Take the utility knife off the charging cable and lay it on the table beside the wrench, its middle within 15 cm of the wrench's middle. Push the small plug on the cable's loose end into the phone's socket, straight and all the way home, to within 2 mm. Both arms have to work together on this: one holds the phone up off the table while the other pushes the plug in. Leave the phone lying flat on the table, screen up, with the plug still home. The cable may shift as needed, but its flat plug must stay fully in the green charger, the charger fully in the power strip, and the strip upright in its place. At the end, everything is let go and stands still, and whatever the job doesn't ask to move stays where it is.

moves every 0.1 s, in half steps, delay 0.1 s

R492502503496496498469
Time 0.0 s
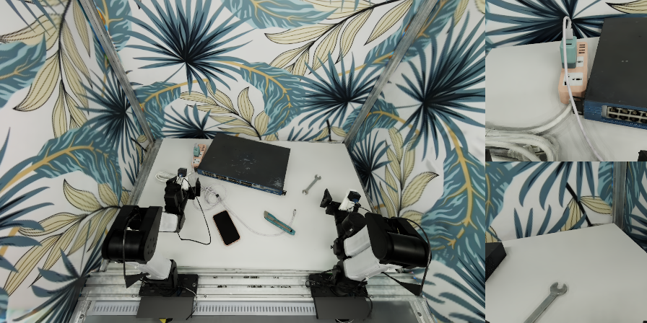C551 R605686359515508599598510484093 L441690377500530596599510497092

R484502505492490495469
R468504499485480491484
R448502493479470485500
R433516481472462482500
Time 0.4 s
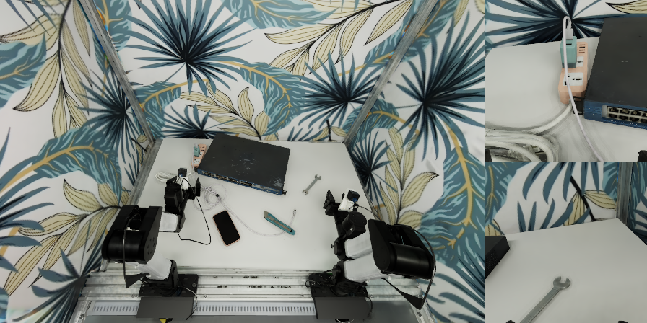C551 R602684358510511599599507489063 L441690377500530596599510497092

R425538472461458480500
R423566461452458480500
R422578455449458480500
R422576455449458480500
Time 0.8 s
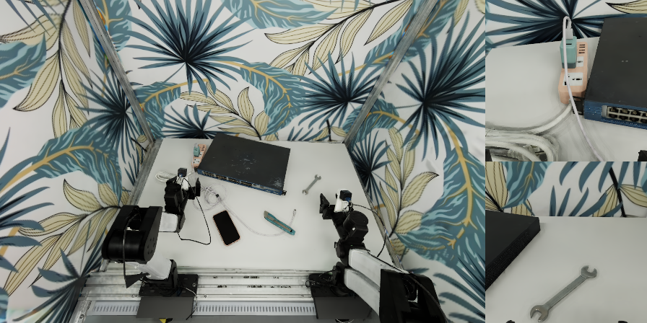C551 R593685354494520598600499506063 L441690377500530596599510497092

R424566458451458479500
R429552462455458477500
R431542461459458476500
R432540460462458477500
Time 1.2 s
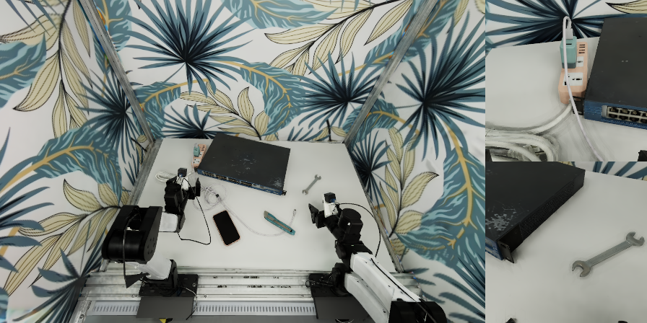C551 R581693349478542588596493527063 L441690377500530596599510497092

R432536460463458479500
R435530461466458479500
R433524462466458479500
R435526461466460479500
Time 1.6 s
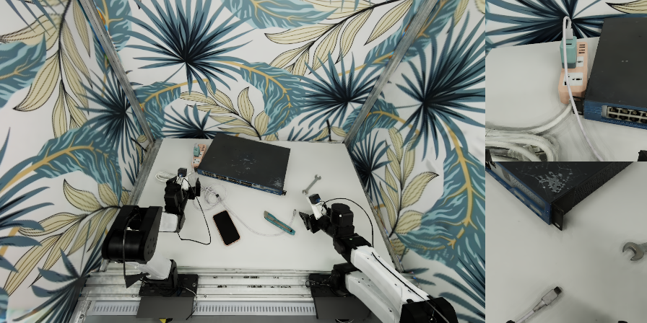C551 R570699343466560572587491549063 L441690377500530596599510497092

R437524460468460480500
R443520463471462480500
R449518468474466481500
R463512476480474484500
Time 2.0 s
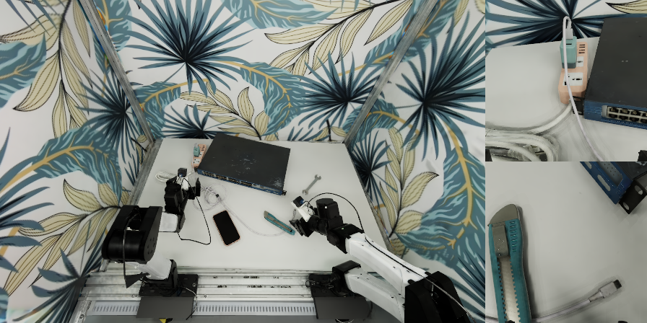C551 R559704337458575551573494568063 L441690377500530596599510497092

R468508480484478486500
R475504483486480490500
R474502485486482490500
R478500488490484492500
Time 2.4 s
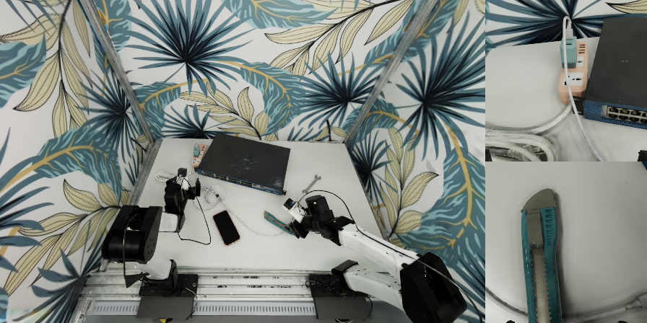C551 R554706334458582539565497576063 L441690377500530596599510497092

R479498489491486494500
R486498492494488494500
R486496492495488496500
R485496491495488496500
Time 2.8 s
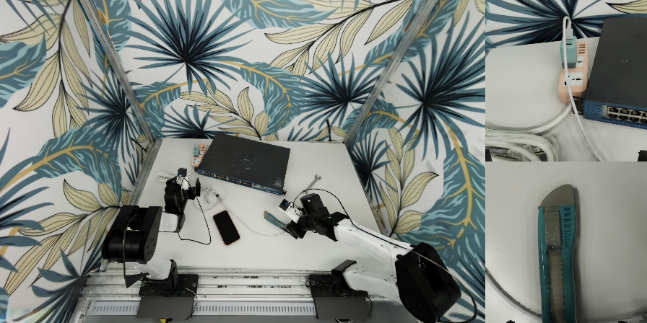C551 R551707333459585532561499580063 L441690377500530596599510497092

R482496490492486495500
R484496493495488496500
R488494496496492498500
R492494495
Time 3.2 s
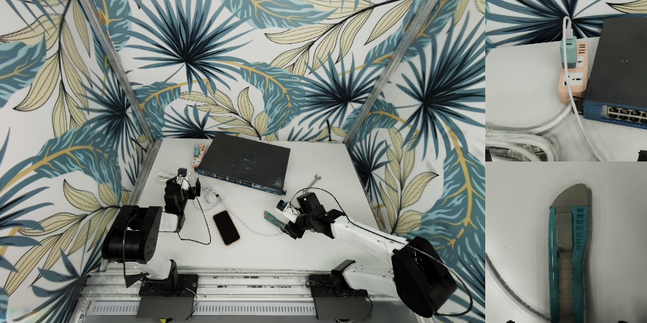C551 R549708332460587528557500582063 L441690377500530596599510497092

R493492497
R494492499
R493490500
R494492499
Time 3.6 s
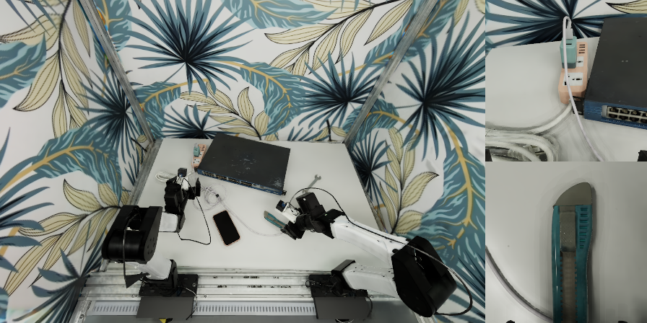C551 R549707332460587527557500582063 L441690377500530596599510497092

R496496498
hold
hold
hold
